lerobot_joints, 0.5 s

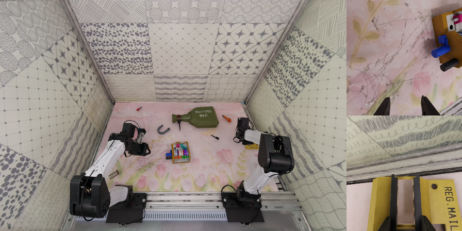R joints -8 101 53 -13 41 79, 352 -465 57, 26 -70 -67, -93 0 -36, 34. L joints -4 71 49 -54 24 4, 228 218 112, 17 -44 -88, -23 -89 40, 37. Camera -128 62 882, 63 0 -77, 0 -100 0
{"right_j1.pos": -7.9, "right_j2.pos": 100.9, "right_j3.pos": 52.5, "right_j4.pos": -12.8, "right_j5.pos": 40.9, "right_j6.pos": 79.3, "right_grip.pos": 36, "left_j1.pos": -4.4, "left_j2.pos": 70.9, "left_j3.pos": 48.9, "left_j4.pos": -54.3, "left_j5.pos": 23.7, "left_j6.pos": 3.8, "left_grip.pos": 40}

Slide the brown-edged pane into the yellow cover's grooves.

{"right_j1.pos": -7.9, "right_j2.pos": 100.9, "right_j3.pos": 52.5, "right_j4.pos": -12.8, "right_j5.pos": 40.9, "right_j6.pos": 79.3, "right_grip.pos": 0, "left_j1.pos": -2.6, "left_j2.pos": 74.2, "left_j3.pos": 52.1, "left_j4.pos": -65.3, "left_j5.pos": 4.3, "left_j6.pos": 22.2, "left_grip.pos": 41}
